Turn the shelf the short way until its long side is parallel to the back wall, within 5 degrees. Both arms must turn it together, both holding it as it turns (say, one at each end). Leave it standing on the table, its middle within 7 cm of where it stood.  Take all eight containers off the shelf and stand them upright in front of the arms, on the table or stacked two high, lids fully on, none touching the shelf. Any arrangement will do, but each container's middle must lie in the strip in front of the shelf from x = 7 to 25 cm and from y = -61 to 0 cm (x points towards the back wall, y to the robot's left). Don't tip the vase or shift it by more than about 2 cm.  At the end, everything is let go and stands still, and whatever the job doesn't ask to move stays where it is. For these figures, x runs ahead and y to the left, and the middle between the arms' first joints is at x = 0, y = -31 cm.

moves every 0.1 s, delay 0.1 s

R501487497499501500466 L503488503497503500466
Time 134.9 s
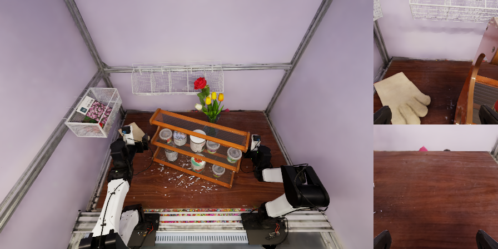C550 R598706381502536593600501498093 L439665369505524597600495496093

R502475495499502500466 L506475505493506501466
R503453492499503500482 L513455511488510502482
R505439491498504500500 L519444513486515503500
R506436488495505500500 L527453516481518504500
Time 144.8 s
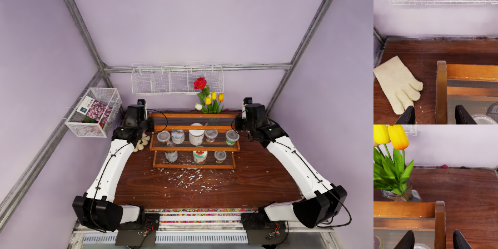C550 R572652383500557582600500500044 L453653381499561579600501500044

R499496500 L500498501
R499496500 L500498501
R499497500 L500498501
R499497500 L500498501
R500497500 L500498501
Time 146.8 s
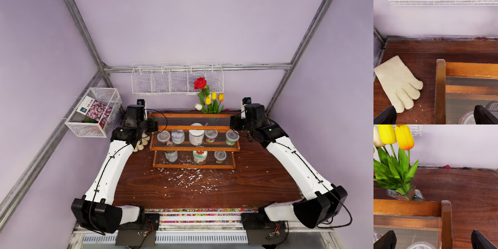C550 R570651381498556583600501503085 L454650379499560580600500500083

R509487450500503500505 L499493453
R507509455499504499500 L501512459498503501500
R503533461498505498500 L503530467498506501500
R500545467497505497500 L506538474499509501500
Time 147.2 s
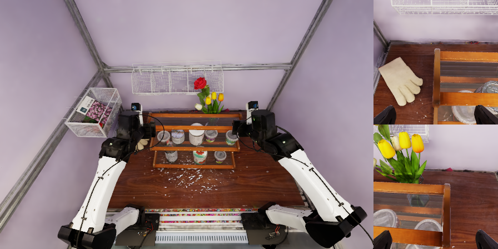C550 R569644367495552585600502505092 L454644365501555583600499499084

R498545477500506498500 L510532487504512501500
R498538486504507500500 L513524497508515500500
R497537491507507501500 L514522503510516500500
R495536493508507502500 L513521505510516499500
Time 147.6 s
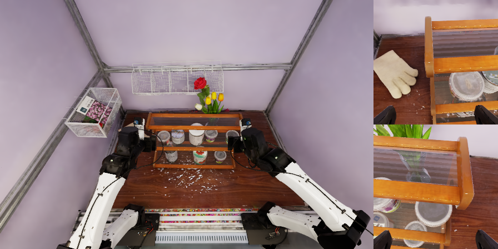C550 R566660358496555583600499505092 L455655358509554584599500489084

R494535493509507502500 L515520505511517499500
R494533494509507503500 L516518504512518498500
R495533494509507503500 L516517504512518498500
R495533494510507504500 L517517503513518497500
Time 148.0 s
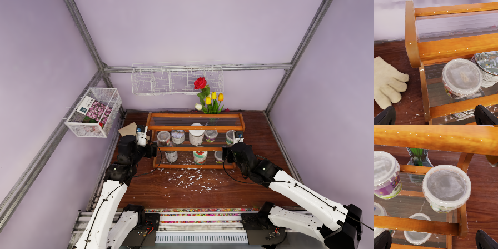C550 R561674355498552585600497505092 L458664359521547586597499477084

R495533494510507504500 L517516502513519497500
R494533494509507504500 L517515501512518497500
R494534495509507503500 L516512501512518497500
R494536495509507503500 L516511500512517497500
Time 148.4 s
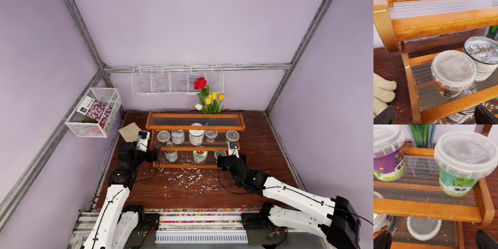C550 R557687352498547588600498504092 L460671359535539585593498463084

R499524497507507503500 L513507500510513498500
R500519498507507504500 L511505499508511498500
R500515498508507504500 L509502500507509499500
R500522495506505502500 L507506500505508499500
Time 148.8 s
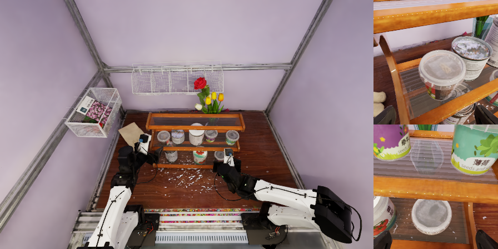C550 R554695350499543590600498502092 L463673359544531584589498455084

R503522495505505501500 L506509499503507499500
R505515497505505502500 L505510499502506499500
R505511498505505502500 L504509499501505500500
R505511497504505501500 L504508498500504500500
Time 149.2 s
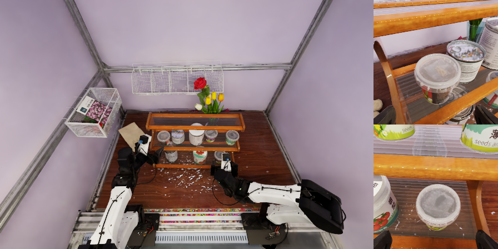C550 R551702349499540592600499502092 L464673359548526584587499450084

R506511497503505500500 L503507498500503501500
R507512497502505499500 L502508498
R509512497502504499500 L502509498
R509513496502504499500 L501508499
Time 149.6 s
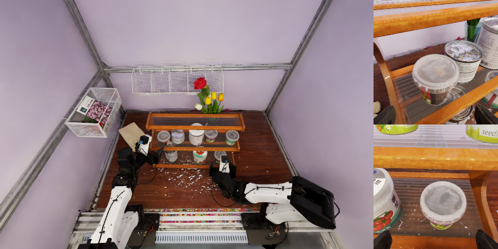C550 R549704349499538593600501500092 L465673359550525583586500449084

R510511496502504499500 L501506499
R510507497501504499500 L500503500
R511505498501504498500
R511505498501504498500
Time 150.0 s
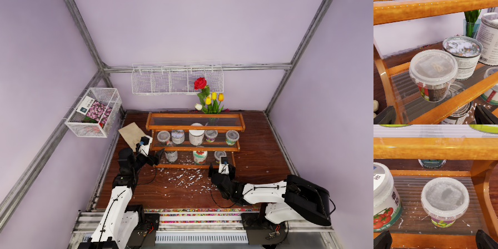C550 R549706348499537593600502500092 L465675359551526582585500447084

R511505498501504498500
R511505498501503497500
R510505498500503497500
R507504498
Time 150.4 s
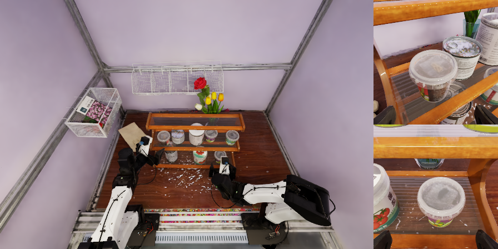C550 R550706348501536593600502499092 L465675359551526582585500447084

R504502499
R502503499
R502503499
R501503499
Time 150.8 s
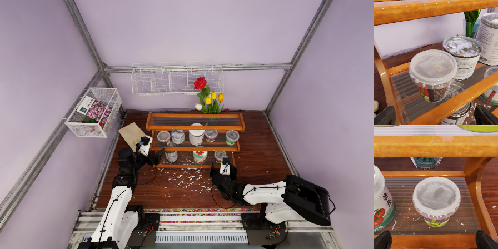C550 R552707348503535594600501496092 L465675359551526582585500447084

R501502499
hold
hold
hold
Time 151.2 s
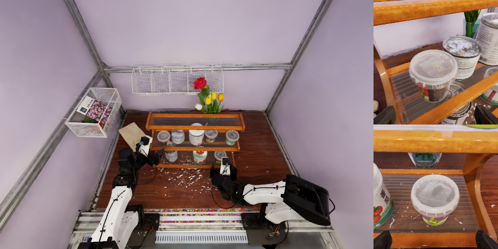C550 R552707348504536593600500496092 L465675359551526582585500447084

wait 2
R498498510 L503499511
R497496520 L507497521
R494496529 L511496530
R490494535501498503500 L514488533
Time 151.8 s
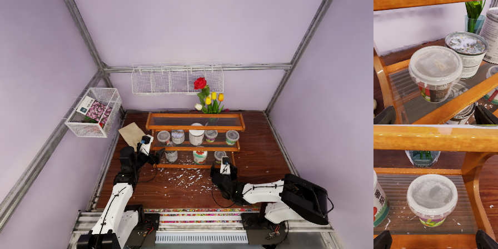C550 R553708349505537593600498496092 L465677361551528581585499447084

R486491536502496504500 L514483533505498499500
R486489534502495505500 L513480530506497499500
R487488526502495504500 L508482522505497499500
R488490522503495504500 L507485518505497499500
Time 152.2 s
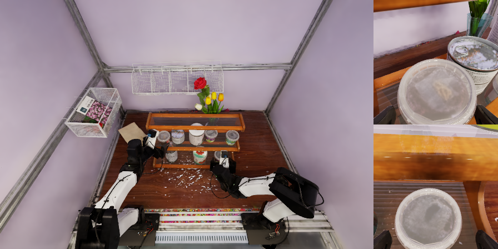C550 R554709358507538592600497494092 L471679370552531580584498446084

R490493520503496504500 L507488516504498499500
R493495520502497504500 L509490516504498498500
R492492516502497504500 L506490512503498498500
R491489513503497504500 L503492508
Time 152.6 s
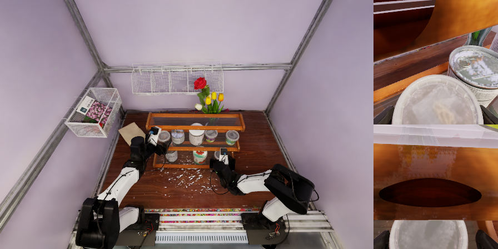C550 R554711362506539592600496495092 L473678374552528581584500446084

R490489510503497504500 L501494505
R492490509503498504500 L501495505
R493491508503498504500 L501495504
R493491508503498504500 L501495504
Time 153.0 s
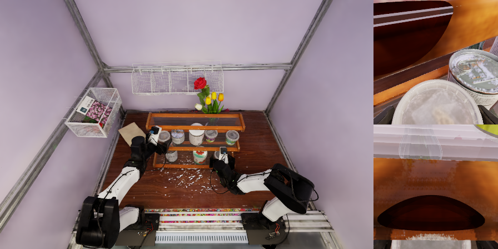C550 R553710363505538592600497496092 L474677375551527581585500447084

R494492507502498503464 L501497503500499499472
R495494505501499502464 L500499502499499500472
R497489501501499501480 L500492500499500500484
R499483498500500500492 L499484498500500500492
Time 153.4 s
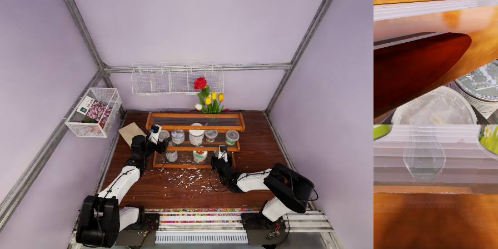C550 R552708365502536593600500498065 L474676376550527582585499448064

R501485498500500500492 L499486498500500500492
R501486498501500500492 L500488496501501500492
R502494498 L500491496
R502498497 L500491497
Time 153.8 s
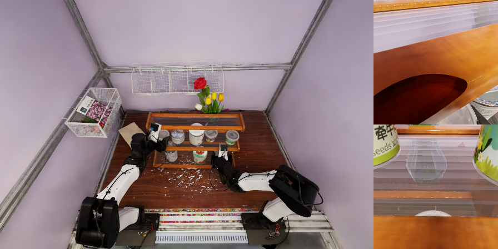C550 R551704365502536593600501498065 L473675376550529582586498449064

R501498497 L500489497504501500490
R501498497 L501488498504501500490
R502497498 L501488498504501500490
R502496499 L501492499503501500490
